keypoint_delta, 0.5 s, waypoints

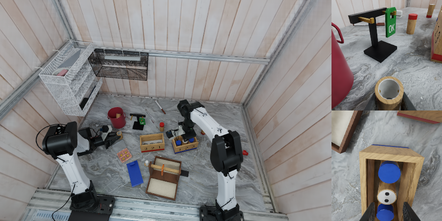R 117 772 447, -8 100 -3, -32 1 95, 34. L -282 844 501, 82 24 51, 53 1 -85, 29. Camera 880, 1 77 64, 100 -2 0

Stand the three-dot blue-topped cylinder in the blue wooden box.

R501489496515502503522500515 L500500500494500509506500490
